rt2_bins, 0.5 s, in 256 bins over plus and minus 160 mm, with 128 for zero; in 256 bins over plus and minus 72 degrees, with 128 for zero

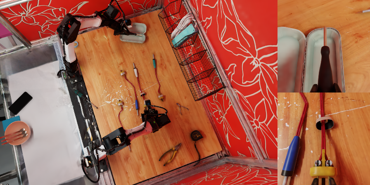R 386 -130 54, 6 73 -68, 99 -10 -2, 14. L 437 409 86, 66 -33 -68, -44 -90 1, 18. Camera 246 -350 1400, 9 24 -97, 94 -33 1

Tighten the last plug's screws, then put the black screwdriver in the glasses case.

0 128 128 128 128 128 128 235 129 128 124 128 128 128 239
